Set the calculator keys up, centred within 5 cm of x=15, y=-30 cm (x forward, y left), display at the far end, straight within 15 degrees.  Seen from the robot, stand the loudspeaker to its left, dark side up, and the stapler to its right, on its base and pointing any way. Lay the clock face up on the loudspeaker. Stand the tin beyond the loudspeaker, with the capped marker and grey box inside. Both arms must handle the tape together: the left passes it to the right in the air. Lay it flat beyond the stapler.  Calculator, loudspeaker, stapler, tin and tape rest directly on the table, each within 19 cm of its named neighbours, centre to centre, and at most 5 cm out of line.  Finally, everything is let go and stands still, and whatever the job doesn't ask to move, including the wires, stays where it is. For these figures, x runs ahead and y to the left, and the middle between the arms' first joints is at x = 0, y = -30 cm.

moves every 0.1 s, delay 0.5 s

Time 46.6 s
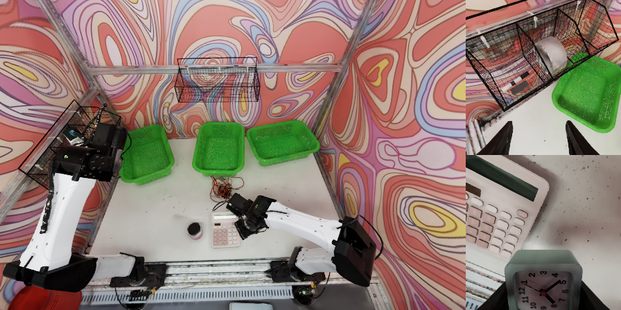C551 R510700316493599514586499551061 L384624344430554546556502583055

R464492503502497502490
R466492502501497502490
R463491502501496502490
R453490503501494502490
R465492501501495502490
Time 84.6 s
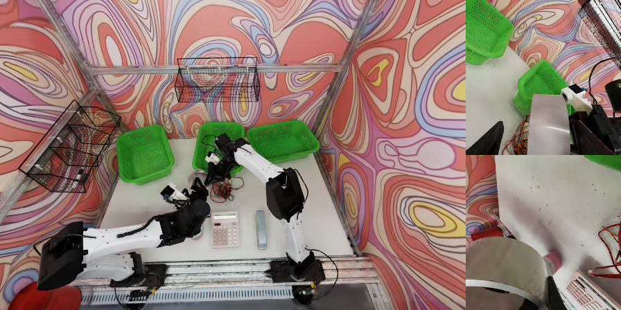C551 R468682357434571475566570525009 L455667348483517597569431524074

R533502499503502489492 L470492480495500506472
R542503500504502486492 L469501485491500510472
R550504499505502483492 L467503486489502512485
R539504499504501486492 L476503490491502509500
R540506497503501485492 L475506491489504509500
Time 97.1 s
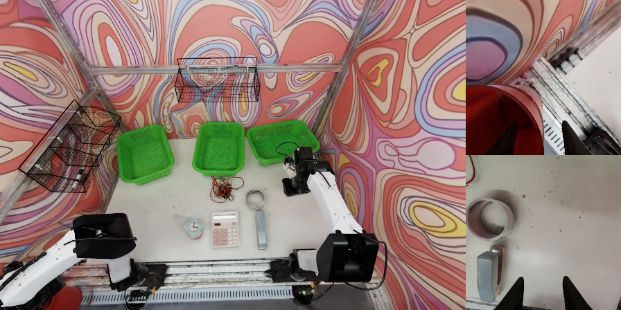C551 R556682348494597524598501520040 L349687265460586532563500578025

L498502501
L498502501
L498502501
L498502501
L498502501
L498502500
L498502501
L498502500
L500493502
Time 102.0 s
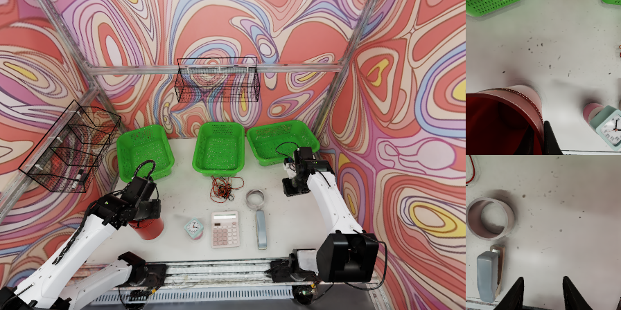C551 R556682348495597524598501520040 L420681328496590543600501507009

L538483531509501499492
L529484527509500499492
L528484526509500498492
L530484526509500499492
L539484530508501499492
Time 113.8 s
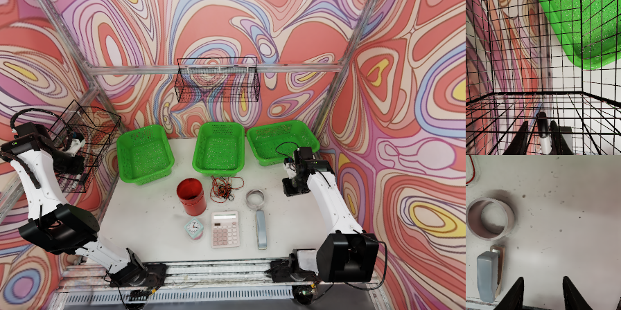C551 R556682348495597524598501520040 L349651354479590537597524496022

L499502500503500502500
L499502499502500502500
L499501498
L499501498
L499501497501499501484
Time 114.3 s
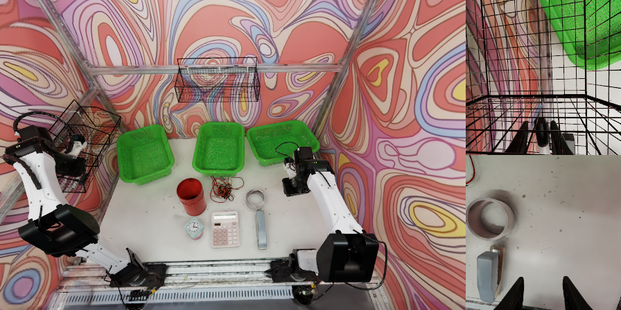C551 R556682348495597524598501520040 L348653355478590538597525496022

L499501497501499501484
L499501497500499501492
L499501497500499501493
L499501497499499501493
L499501497
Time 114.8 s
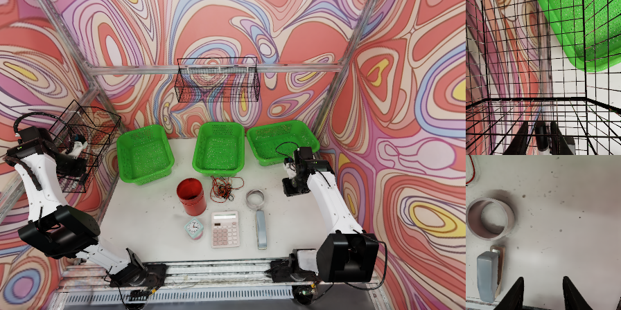C551 R556682348495597524598501520040 L348653355478589540597526496018

L499502498
L500501498
hold
hold
hold
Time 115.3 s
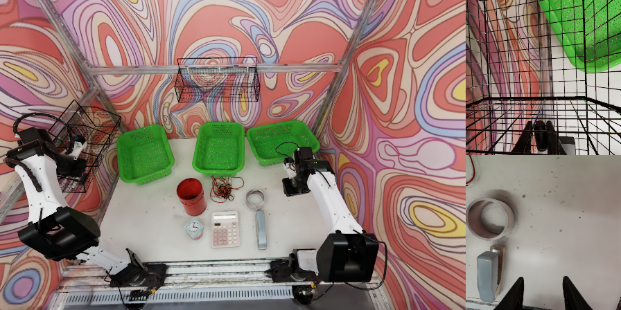C551 R556682348495597524598501520040 L348653355477588541596527496014

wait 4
L502494499
L503486499
L505471500
L505458502502500500490
L506455501505500502490
L508458501508501504490
L513461503510501504490
L516458505512501505490
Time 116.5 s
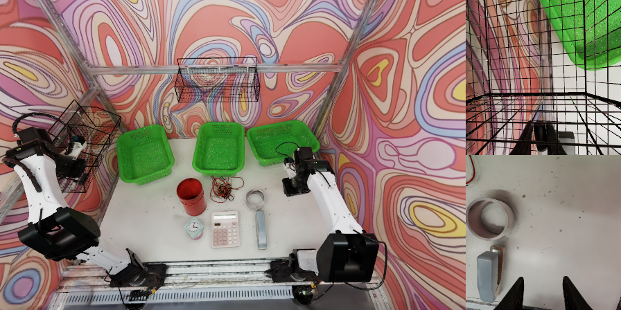C551 R556682348495597524598501520040 L348651354476588540596527497014

L528462505513502500490
L539467504514502496490
L536475503512502494490
L541483504511504489490
L544492505509504485490
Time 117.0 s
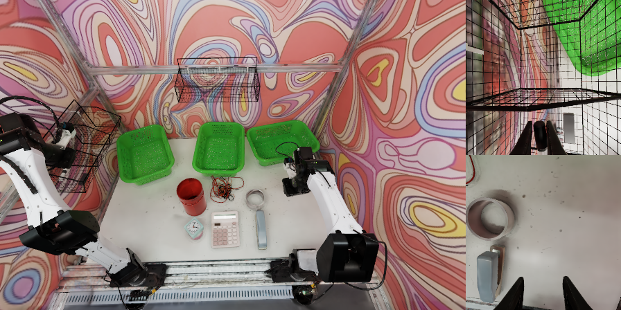C551 R556682348495597524598501520040 L349634354470583547594534500014

L547497506508505483490
L551501506507507484490
L551503505506507485490
L547502505505507487490
L543506507503508489490
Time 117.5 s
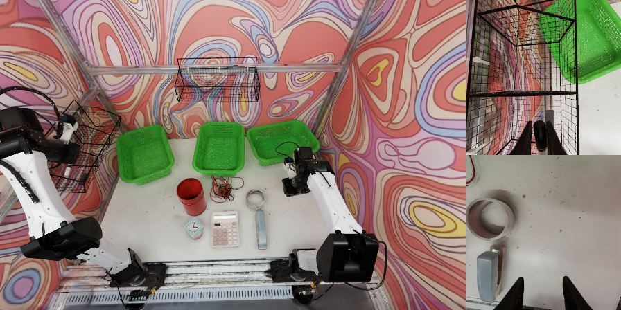C551 R556682348495597524598501519040 L360627354474579555595531501013

L540511508500509491490
L538516507498510493490
L536518508497510494490
L535521506496510496490
L534522507496510496490
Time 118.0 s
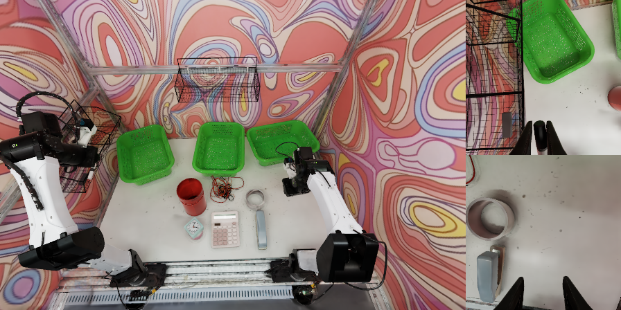C551 R556682348495597524598501519040 L379633353493583555599513494013

L530525507497510497490
L525527508499509498490
L522527509500509499490
L518527511503509499490
L514528514506509499490
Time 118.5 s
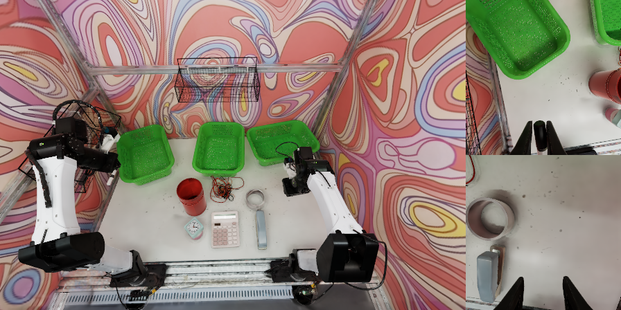C551 R556682348495597524598501519040 L392644353504590544598505481013

L512530514507509499490
L511529517509510499490
L511529519510511498490
L511529520511511498490
L510515519511510497490
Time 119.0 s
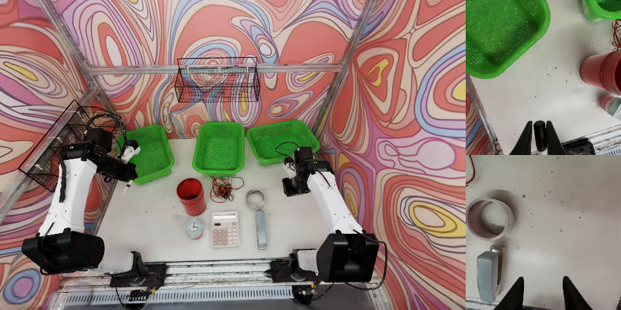C551 R556682348495597524598501519040 L400660351511594532596499471013

L510515520511510497490
L511518520511510497490
L511530517510510497490
L510519516509509497490
L510519519510509497490
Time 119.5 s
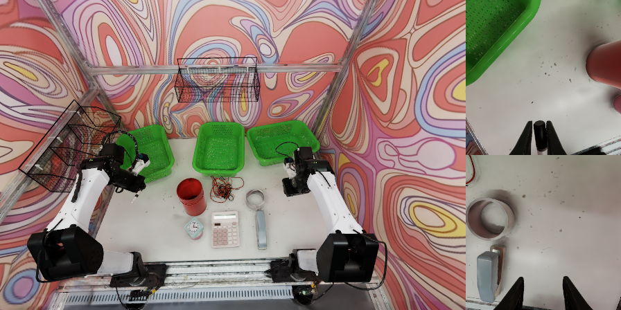C551 R556682348495597524598501519040 L402680351513595528593498463013

L510521522510510497490
L511534518508511496490
L510525516506509496490
L510524518507508496490
L509522520509508497490
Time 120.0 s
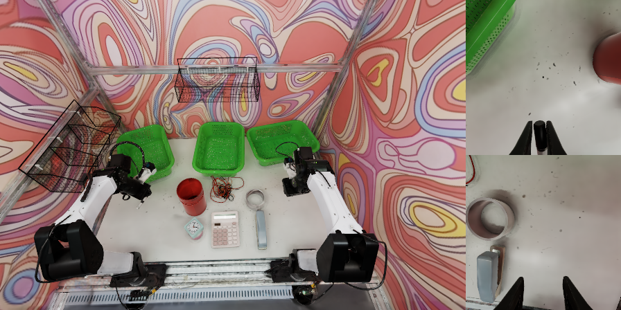C551 R556682348495597524598501519040 L403691351516594529590498457013

L509526517508508497490
L509519515506507497490
L508513517507506496490
L508510517507505496490
L508512514506504496490
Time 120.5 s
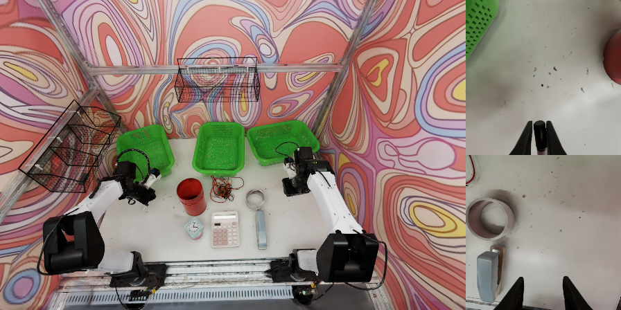C551 R556682348495597524598501519040 L404704353519593531587499450013

L508512511505504496490
L508509512505504496490
L507505512505504497490
L507505512504504497490
L507506510504503497490
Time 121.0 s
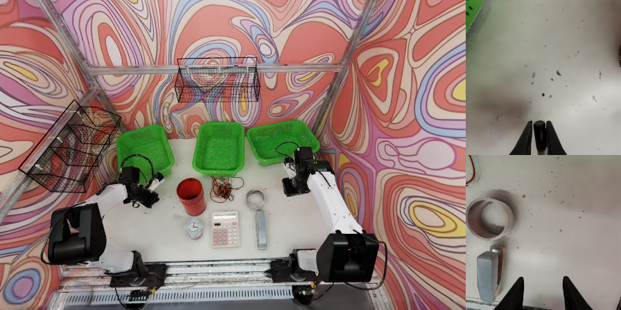C551 R556682348495597524598501519040 L405713354520593531585499447013

L507508509503503496490
L508508508503503496490
L507504509503503496490
L507501509504503497490
L507499509504503496490
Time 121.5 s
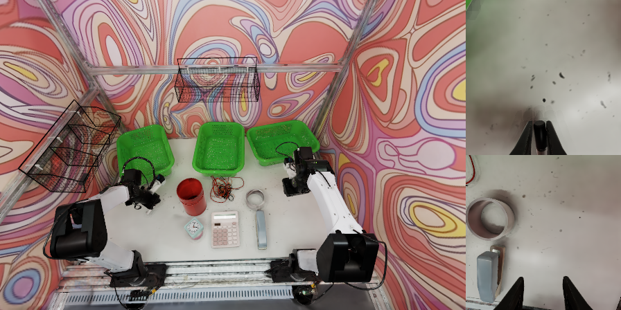C551 R556682348495597524598501519040 L405716354520593532585500447013

L508499508503503496490
L508499508503503496490
L508498508503503496490
L506498507503503497490
L505498506502502498490
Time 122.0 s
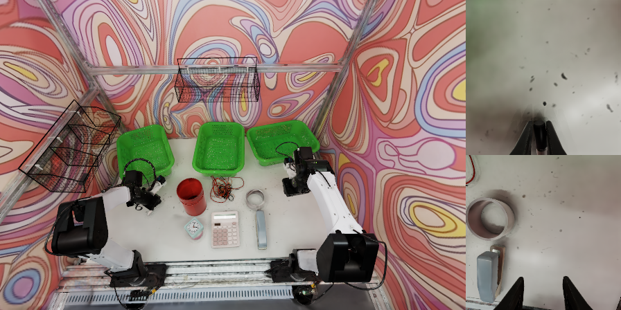C551 R556682348495597524598501519040 L405719354520593532585500447013

L503498505
L502498503
L501498503
L500497503
L499498503
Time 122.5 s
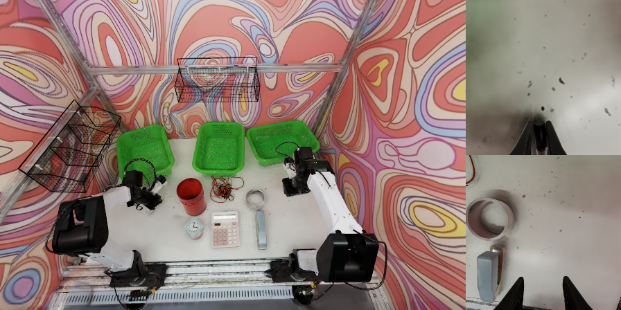C551 R556682348495597524598501519040 L406719355523591533584499446013

L499498502
hold
hold
L499500499500500501521
L499501499500500500521
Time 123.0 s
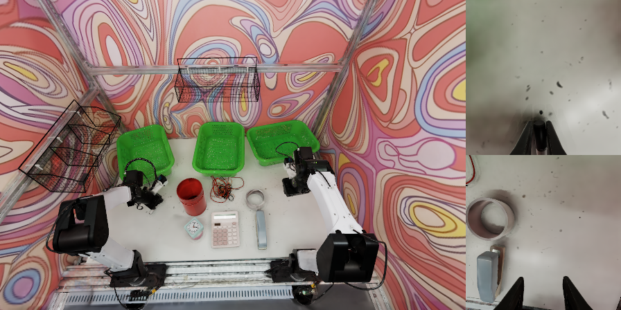C551 R556682348495597524598501519040 L407719356524591534583498445013

L499501499500500500517
hold
hold
hold
L498500497502500498500
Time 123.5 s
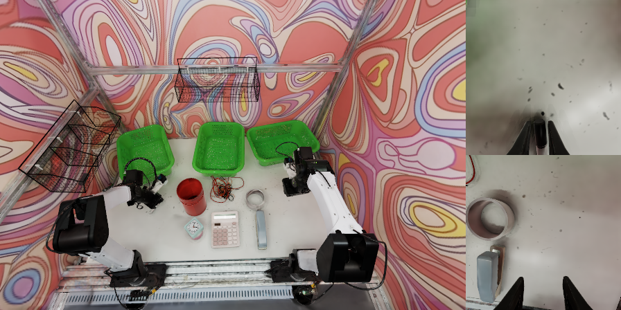C551 R556682348495597524598501519040 L406718357524591534583499445032

L497498495505500497500
L495497489511500492500
L491493485516500489500
L490490486521500487500
L492488491524502486500
L495489492525503486500
L495489492526504486500
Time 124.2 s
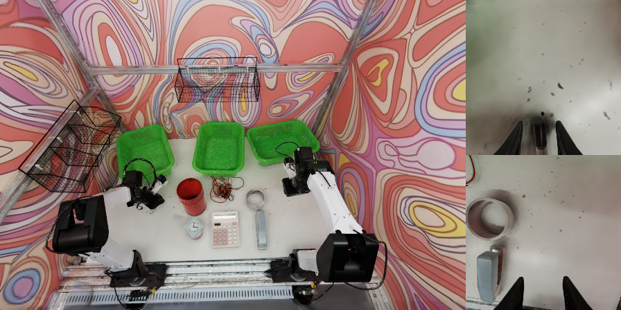C551 R556682348495597524598501519040 L406719356526590536583498444033

L499488497521505490500
L500488498520505491500
L500489498519505492500
L500494492516503491500
L501496493512503493500
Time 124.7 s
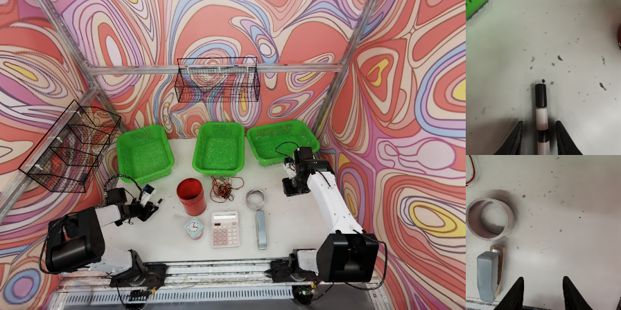C551 R556682348495597524598501519040 L401720347537576554585496448033

L503496495511504494500
L502498495510503494500
L502502492509502494500
L504503493507502495500
L505503496505502497500
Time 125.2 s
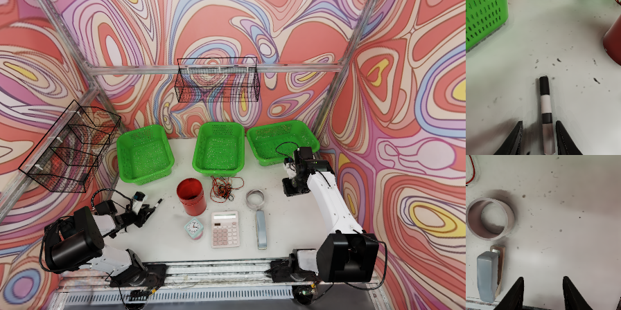C551 R556682348495597524598501519040 L398718345544558569585498447033

L504500498504502498500
L504499498503501498500
L504499497502501497500
L504500496501501497500
L504501495500500497500
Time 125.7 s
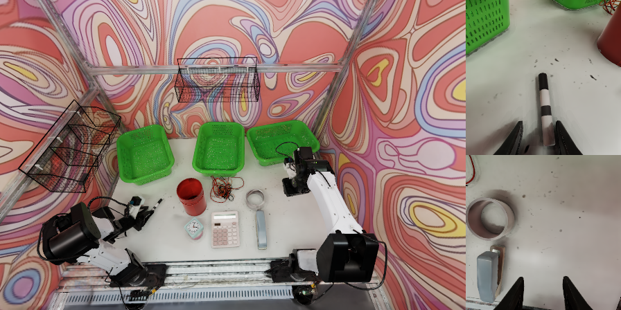C551 R556682348495597524598501519040 L397719344548550572584499445033

L504500496
L504500496
L503500498
hold
hold
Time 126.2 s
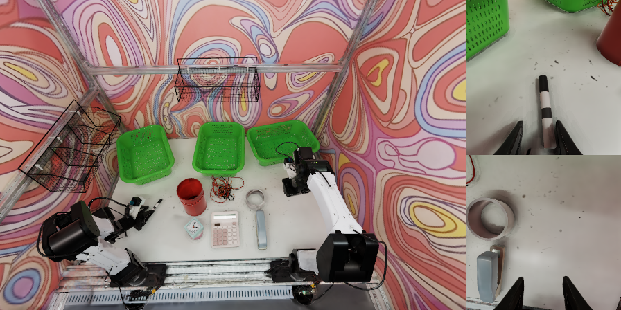C551 R556682348495597524598501519040 L397719344548548573583501444033

hold
hold
L500501498
L500501496
L501501495
